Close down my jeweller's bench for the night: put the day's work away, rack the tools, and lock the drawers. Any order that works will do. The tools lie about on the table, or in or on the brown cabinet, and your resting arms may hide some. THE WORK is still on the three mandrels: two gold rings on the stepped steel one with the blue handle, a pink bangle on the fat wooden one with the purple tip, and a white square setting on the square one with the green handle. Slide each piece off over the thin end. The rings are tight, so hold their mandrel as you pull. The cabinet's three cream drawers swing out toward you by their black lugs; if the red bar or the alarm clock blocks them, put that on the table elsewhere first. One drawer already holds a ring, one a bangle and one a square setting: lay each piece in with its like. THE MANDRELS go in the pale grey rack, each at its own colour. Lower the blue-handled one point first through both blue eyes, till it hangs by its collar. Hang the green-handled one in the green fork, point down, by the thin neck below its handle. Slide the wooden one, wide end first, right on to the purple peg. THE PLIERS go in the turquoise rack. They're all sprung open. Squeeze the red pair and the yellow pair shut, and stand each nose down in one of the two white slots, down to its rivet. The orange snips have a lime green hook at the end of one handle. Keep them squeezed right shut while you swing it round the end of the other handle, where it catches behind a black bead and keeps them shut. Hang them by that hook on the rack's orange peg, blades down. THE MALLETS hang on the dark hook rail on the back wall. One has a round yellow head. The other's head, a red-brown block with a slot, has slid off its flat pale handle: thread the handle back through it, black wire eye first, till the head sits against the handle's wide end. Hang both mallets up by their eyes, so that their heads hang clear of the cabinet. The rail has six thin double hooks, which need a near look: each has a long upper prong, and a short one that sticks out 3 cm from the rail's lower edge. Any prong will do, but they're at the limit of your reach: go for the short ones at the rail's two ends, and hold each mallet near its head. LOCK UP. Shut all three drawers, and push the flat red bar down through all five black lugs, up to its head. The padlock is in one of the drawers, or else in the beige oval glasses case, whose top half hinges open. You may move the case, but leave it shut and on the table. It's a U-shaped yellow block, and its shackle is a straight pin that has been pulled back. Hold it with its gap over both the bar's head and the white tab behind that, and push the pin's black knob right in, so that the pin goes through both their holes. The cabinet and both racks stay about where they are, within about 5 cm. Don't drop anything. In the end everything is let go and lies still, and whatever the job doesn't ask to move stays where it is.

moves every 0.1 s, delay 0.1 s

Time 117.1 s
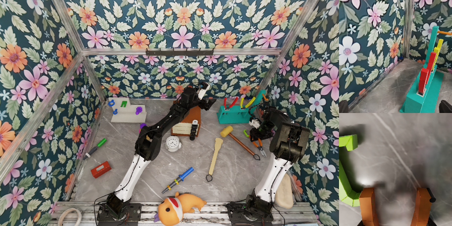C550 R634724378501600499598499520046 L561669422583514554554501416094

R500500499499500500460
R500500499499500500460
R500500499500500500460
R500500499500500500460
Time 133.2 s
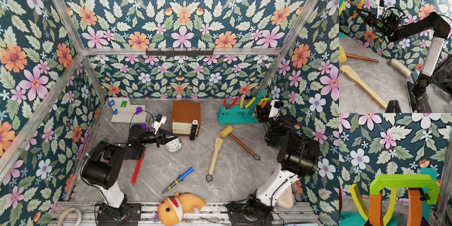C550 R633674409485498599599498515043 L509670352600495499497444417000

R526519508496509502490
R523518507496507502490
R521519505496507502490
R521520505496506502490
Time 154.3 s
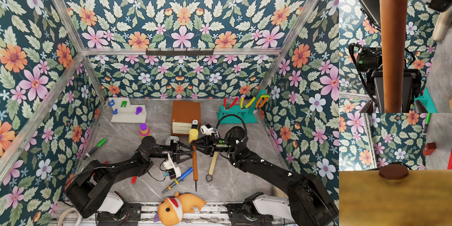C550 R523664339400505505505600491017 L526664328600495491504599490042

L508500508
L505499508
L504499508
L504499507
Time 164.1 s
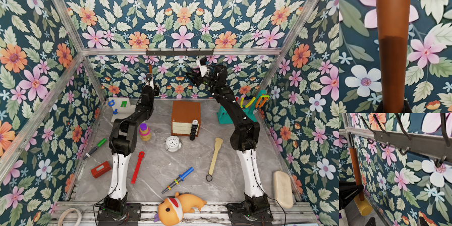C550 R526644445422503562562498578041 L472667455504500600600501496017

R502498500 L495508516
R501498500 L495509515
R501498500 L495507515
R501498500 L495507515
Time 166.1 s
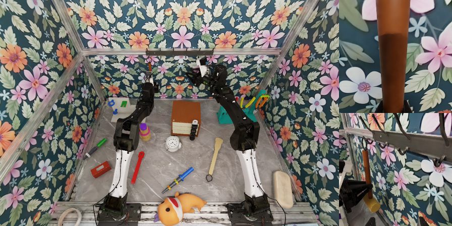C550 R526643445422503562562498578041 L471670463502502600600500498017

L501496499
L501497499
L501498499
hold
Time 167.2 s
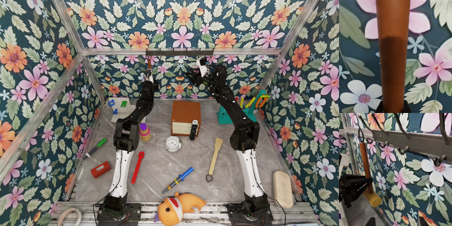C550 R526643445422503562562498578041 L471663464502496600600499498017

L499524509495500501490
L498523509495500501490
L498519509496500501490
L498517509496500501490
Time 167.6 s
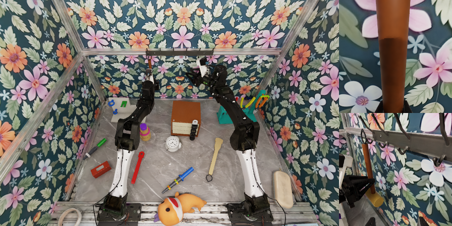C550 R526643445422503562562498578041 L471666466502496600600499498017

L498517509496501501490
L498520509496501501490
L498522509495501501490
L498524509495500501490
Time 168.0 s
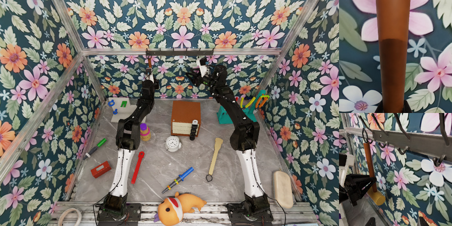C550 R526643445422503562562498578041 L471665467502495600600499498017

L498522507495500501490
L498520505495500501490
L497518503495500501490
L498516503496500501490
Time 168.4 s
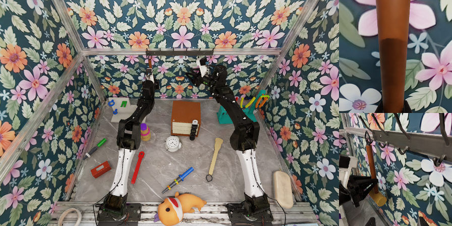C550 R526643445422503562562498578041 L471667468502496600600499498017

L498516503496500501490
L498516503496500501490
L498515503496500501490
L498512502497500501490
L500506501
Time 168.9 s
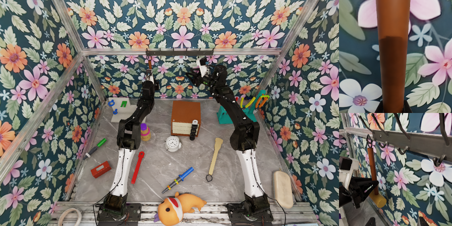C550 R526643445422503562562498578041 L471671469501499600600500499017

hold
hold
L502500500
L502500500
L502500500
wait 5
R509498493500505500500 L501500500500501500524
R518495486500509501500 L501500500500501500524
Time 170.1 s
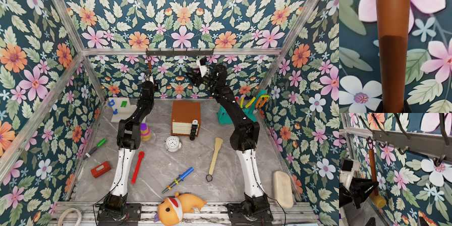C550 R526645445422503562562498578041 L470671469501499600600500499019

R526490476501513501500 L501500500500501500520
R531463469508516502500
R535446464513517503500 L500503494
R537445462515518503500 L500503488
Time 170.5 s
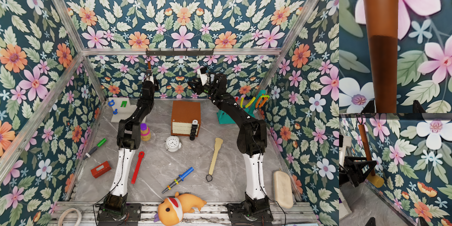C550 R532654437430513570571504570041 L471670469503499600600500497039

R530455471513514503500 L500503488
R529470473510514502500 L498490485
R530481471507514502500 L498469482505499499500
R529488471505513502500 L498461482507499498500
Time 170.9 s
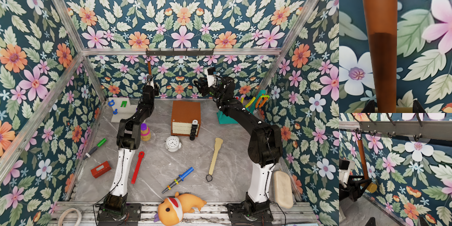C550 R539649428439509579579500561041 L470682466503506600600501497039

R521479480507509502500 L499459480507499498500
R514471490509506503500 L499464478507499498500
R510473494508504503500 L500472476505499498500
R509479493506503502500 L501475475505499499500
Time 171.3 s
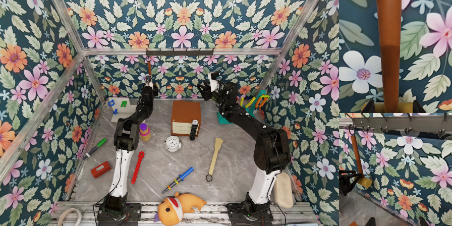C550 R543648425444507583583499556041 L470678461503504600600501497039

R508481493505502502500 L504473472504499499500
R508482492504502502500 L506470468503499499500
R506483493504501502500 L510462461501500499500
R504486495503501501500 L513457457500500499500
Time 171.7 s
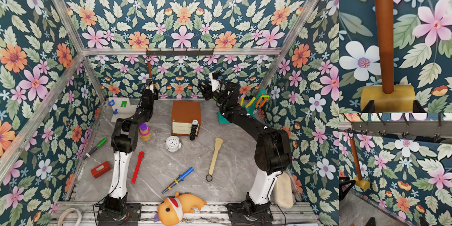C550 R544645424445505584584499555041 L472678453505507600600502495039

R501493498 L513457458499500500500
L514464458497500500500
R499505501 L514476457494500501500
R499506501 L514487456490500502500
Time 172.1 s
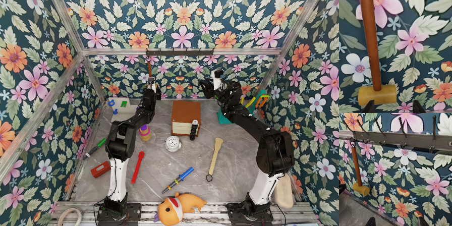C550 R545642423446502584584498554041 L478666441508507599600502491039

R499506501 L516492455489500502506
R499506501 L516492454489500502506
R499506501 L516493453489500501500
R499505501 L516496454488500502500
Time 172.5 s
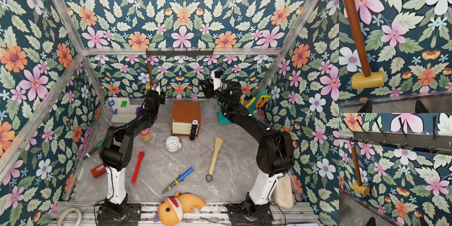C550 R545642423446502584584498554041 L486663429513516598599504487044

R499505501 L516499454488499501500
R499505501 L516502454488499502500
R499505501 L516506454487499502500
R499504501 L516507454487499502500
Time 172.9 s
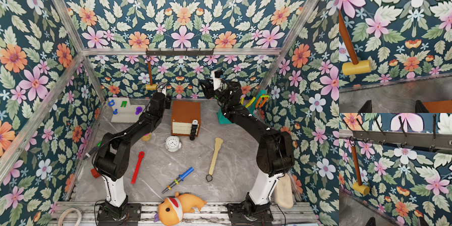C550 R545643423446502584584498554041 L495662416517526595598505482044

R499503501 L515508455487498502500
R500503501 L514510455488498502500
R500502501 L514512455488498502500
R499502501 L514514456488498503500
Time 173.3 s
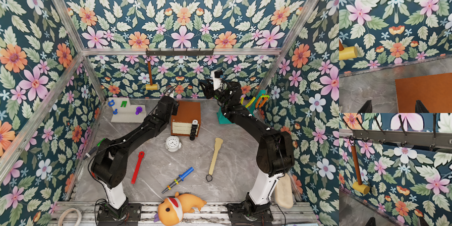C550 R545643423446503584584498554041 L505663404520535591597505477044

R499502501 L514514457488497503500
L514515458488497503500
L514513460489497502500
L514511462490497502500
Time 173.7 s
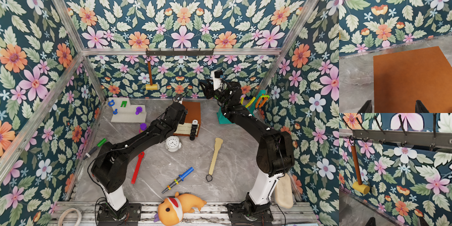C550 R545643423446503584584498554041 L514670391522547585596506472044

L515508464491497501500
L516507466492497501500
L506505477494496501500
L507511479493495502500
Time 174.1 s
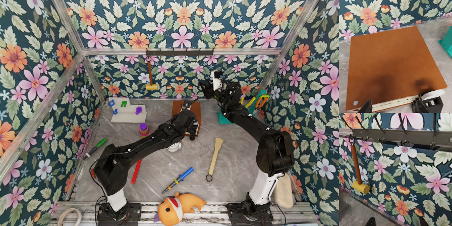C550 R545644423446503584584498554041 L523672381525554581595503468044

L509518478492496503500
L516522474491496504500
L511520478493497504500
L510520479493497504500
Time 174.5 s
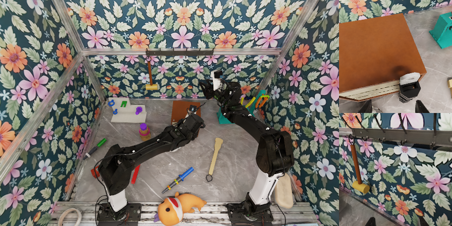C550 R545644423446503584584498554041 L531677374526560576594502466044

L510521480493496504500
L515522478493497504500
L510518482495497504500
L510521480494497504500
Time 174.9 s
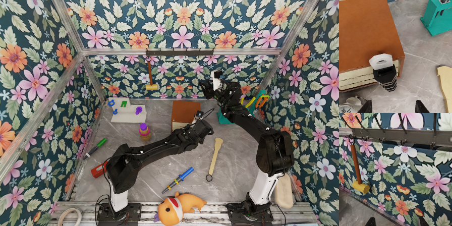C550 R545644423446503584584498554041 L538682367527565571593502463044

L511522481494496504500
L517524479493497504500
L510520483495497504500
L509522483494498504500
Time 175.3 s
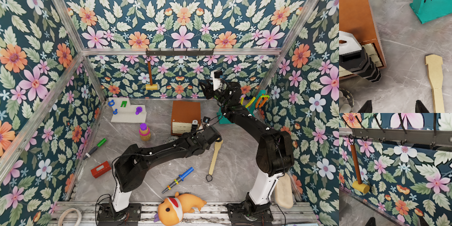C550 R545644423446503584584498554041 L546689361527570567592501462044

L510523483494497504500
L518526480493498504500
L512523482494499504500
L511526481493499504500
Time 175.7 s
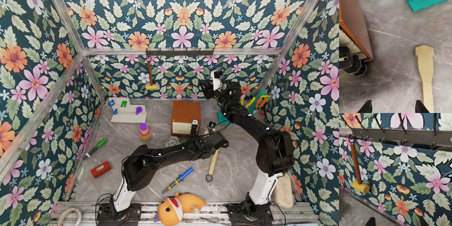C550 R545644423446503584584498554041 L553695357527573563592500461044

L511527483493499504500
L516528483493499504500
L511526484494499504500
L507524484494499504500
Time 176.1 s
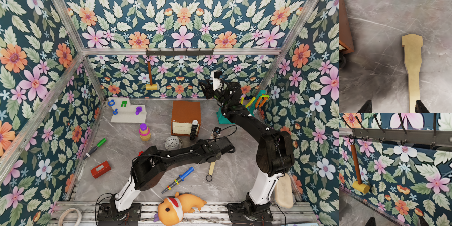C550 R545644423446503584584498554041 L559702353527577558591499459044

L504519487495498504500
L505516490496498503500
L504516490497498504500
L500516490497498505500
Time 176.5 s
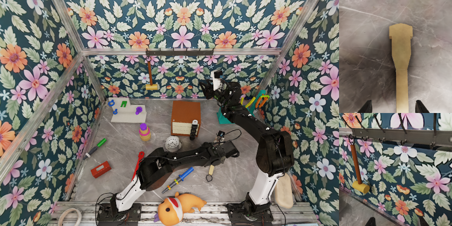C550 R545644423446503584584498554041 L563706350527579555591498458044

L498514491497498504500
L497512493497498504500
L497511493497498504500
L498512493498498504500
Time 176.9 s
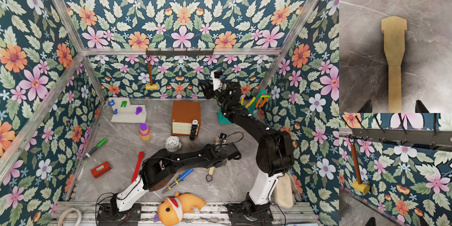C550 R545644423446503584584498554041 L566709349527580553591497458044

L497513492498498505500
L494512493498498505500
L493509495498498504500
L491506496499498504500
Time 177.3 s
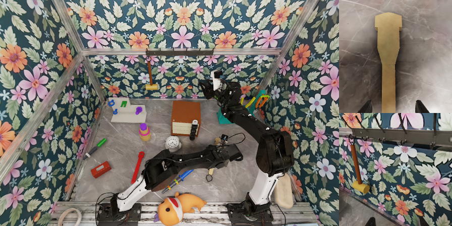C550 R545644423446503584584498554041 L567711348527581552590497457044

L491505497499498504500
L491505497499497504500
L491505497499498504500
L492504498500498503500
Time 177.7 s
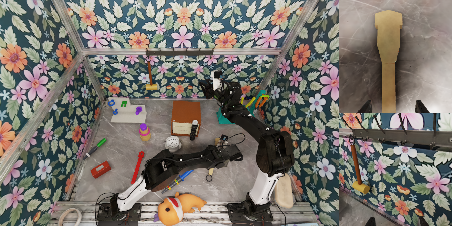C550 R545643423446503584584498554041 L566711347526582551591498458044

L494503498500498503500
L495502499
L496502500
L498500502
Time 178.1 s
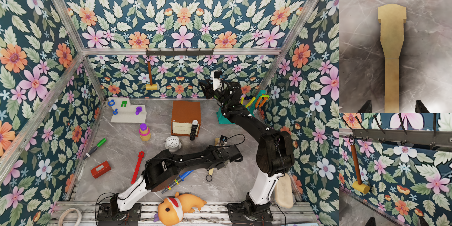C550 R545643423446503584584498554041 L565712346524583551591499459044

L499500503
L500500502
hold
hold
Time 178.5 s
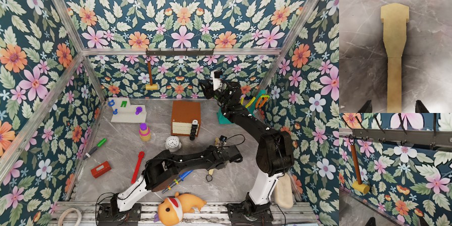C550 R545643423446503584584498554041 L565712347523583552591500460044

hold
hold
L501499501
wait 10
L503509507
L505517512
L507523515
L504523515
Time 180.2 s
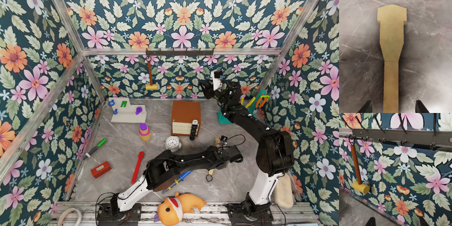C550 R545643423446503584584498554041 L567716348523582552592500460044

L502513511
L503507509
L505504507
L506506507
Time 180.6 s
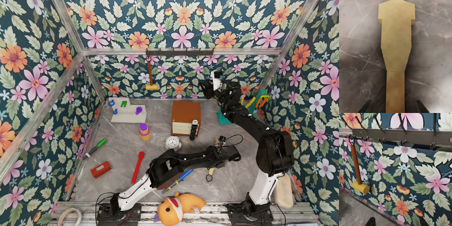C550 R545643423446503584584498554041 L567720352522582553592501460044

L503510506
L502512506
L502511505
L503509505
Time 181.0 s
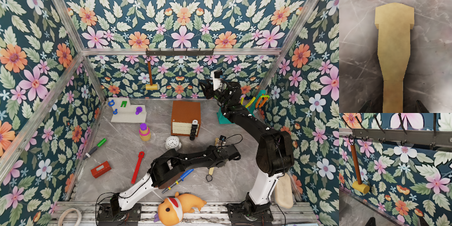C550 R545643423446503584584498554041 L568723354522582553592501461044

L502507504
L502504502
L501503501
L501502500
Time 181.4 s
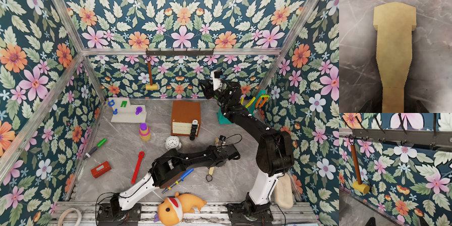C550 R545643423446503584584498554041 L568724355522582553592501461044

L501502500
L500502500
L500502500
hold
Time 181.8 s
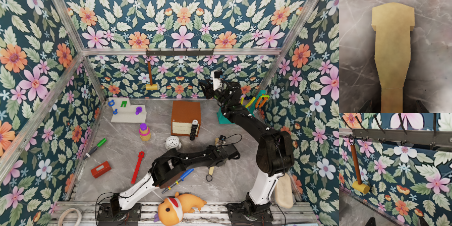C550 R545643423446503584584498554041 L569724355523582552592500460044

hold
hold
hold
L500501500500500500460
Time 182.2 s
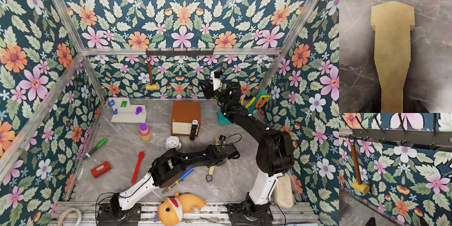C550 R545643423446503584584498554041 L569724355523582552591500459044

L500501500500500500460
L500500500500500500476
L500500500501500500482
L500500500501500500481
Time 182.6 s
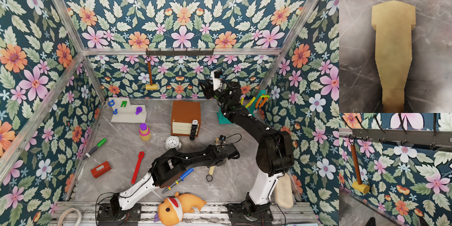C550 R545643423446503584584498554041 L569724355524582552591500459019

L500500500501500500481
hold
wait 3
L498501499
L498501499
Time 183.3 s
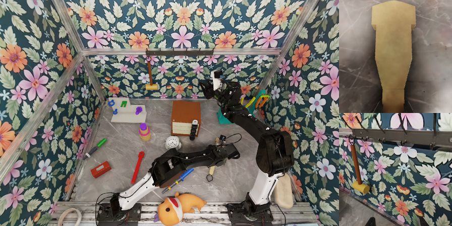C550 R545643423446503584584498554041 L569724355524582552591499459019

L497501500
L497500500
L497500500
L497500500
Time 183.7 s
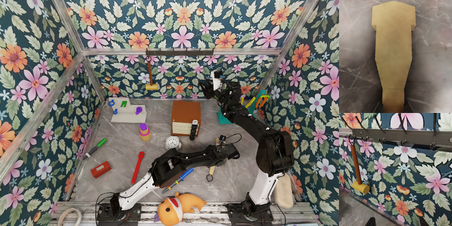C550 R545643423446503584584498554041 L569724355524582552591499459019

L497500500
L497500500
L498500500
L498485499
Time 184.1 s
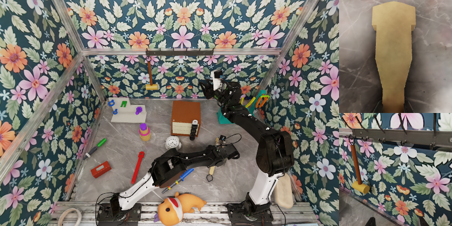C550 R545643423446503584584498554041 L569724355524582552591499459020

L498471498
L498463499
L498449499499499498490
L498438500499499495490
L501436501500499493490
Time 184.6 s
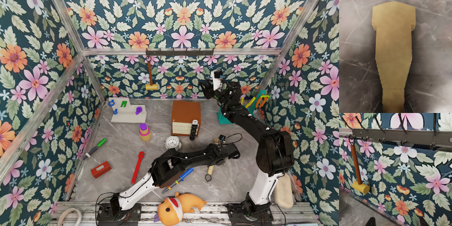C550 R545643423446503584584498554041 L566721354518584551591505459020

L494433497499497487490
L485437494496495482490
L480446492494494482490
R495502489505498497507 L480448493493493478490
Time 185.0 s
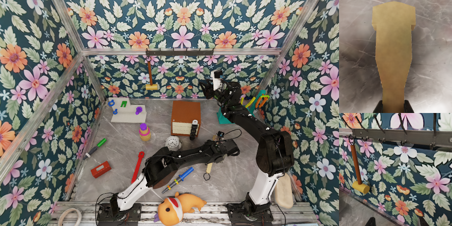C550 R545643423446503584584498554041 L558709352520585549593500462020

R490504479509497494507 L483451493493493475490
R489507473511496492500 L483457491492494476490
R484503466514495490507 L485454491492494474490
R482492462518494490507 L487452491493493473490
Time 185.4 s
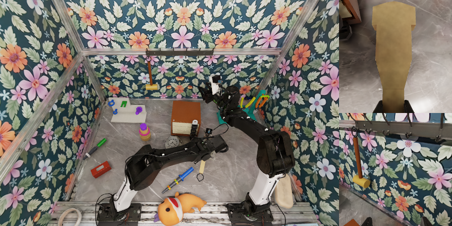C550 R543650419444504583582491556050 L547701349527585545594486470020

R485486463519495491500 L489455491493494474490
R485486462520495490507 L488454490493494474490
R485490462520494489506 L486453490492495473490
R486493465518495490500 L488458491493495475490
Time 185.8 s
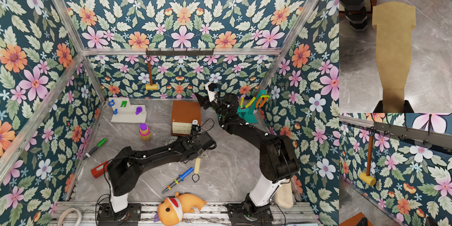C550 R538649410441497580578474557060 L538693346537583542593469479020

R485496463518494490507 L487455491493496474490
R484496461518494489507 L487454490493496472490
R486496464517494490500 L489460490493497475490
R485495462518494490505 L487457489494497474490
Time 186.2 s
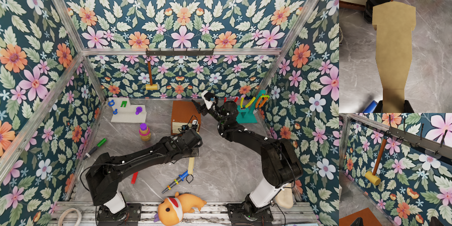C550 R534651401436493577572459556066 L527686344547579540588453488020

R484496460519494489505 L487454488494498473490
R487498464516495490500 L490459489494499475490
R485499462517494490500 L488456489494499474490
R485499460519494489500 L487455488494499472490
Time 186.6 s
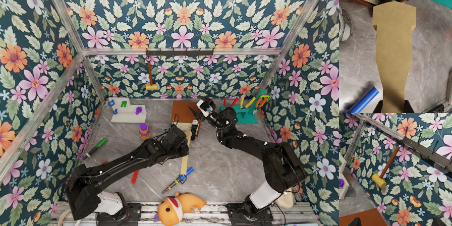C550 R529652392431489572564445553071 L519679341557572539579439496020

R488500464516495490500 L491462488495500476490
R486501462517495489500 L489457487496501474490
R486500459519494489500 L488454486496502472490
R489501465515495491500 L491461488496503476490
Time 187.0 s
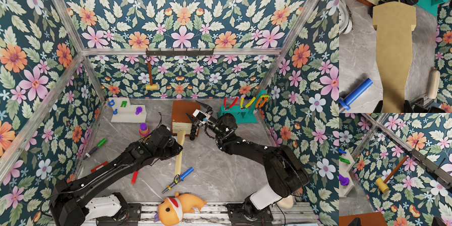C550 R525653382426486566555431547071 L511673339567564538568426505020

R487503463516495490500 L489456486497504474490
R486504460518495488500 L488454484497505471490
R483507452520494486500 L482454482496506469490
R482507450521493485500 L481449480498507467490
